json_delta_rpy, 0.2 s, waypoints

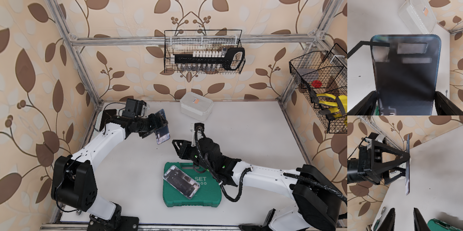R 272 61 209, 64 72 -28, 36 -61 -71, 27. L 368 149 191, 50 -51 -70, 8 -78 62, 77. Camera -176 18 893, 66 7 -75, 7 -100 -4

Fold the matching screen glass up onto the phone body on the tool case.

{"right": {"position": {"x": 7.6, "y": -0.4, "z": 3.4}, "rotation": {"roll": 1.1, "pitch": -1.1, "yaw": -2.0}}, "left": {"position": {"x": 2.2, "y": -4.4, "z": 14.5}, "rotation": {"roll": -1.8, "pitch": -2.2, "yaw": -0.9}, "grip": 0.60}}
